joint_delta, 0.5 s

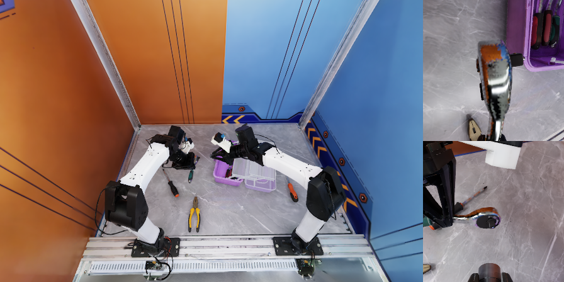R joints 34 100 78 -17 -36 -21, 338 49 212, 19 85 -50, 97 -25 -6, 17. L joints -15 91 80 -65 24 -8, 301 153 168, 10 -44 -89, -19 -89 42, 9. Camera -142 63 873, 65 0 -76, -1 -100 -1

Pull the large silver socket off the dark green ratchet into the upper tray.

R380454584158498291483 L495504504503497496491
